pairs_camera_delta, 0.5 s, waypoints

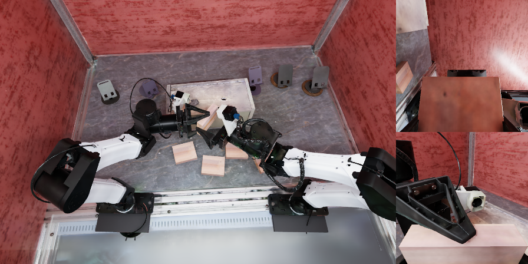R 33 -38 716, -81 -49 33, 59 -72 36, 86. L 22 -38 721, 99 -10 6, 1 -45 -89, 73. Camera 845, -1 -46 -89

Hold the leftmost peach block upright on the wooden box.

R: position x=+0 y=+1 z=+0 grip=-40 | L: position x=+0 y=+0 z=+0 grip=+23
